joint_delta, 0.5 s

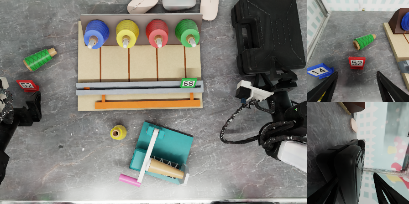R joints -17 115 33 69 -24 -89, 448 -363 74, 97 14 -21, 22 -6 97, 71. L joints 11 82 29 13 10 8, 359 353 61, 76 0 -65, 0 -100 0, 86. Camera 278 -4 719, 10 -3 -99, 0 -100 3

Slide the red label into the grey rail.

R450437390537466488501 L500500500500500500501
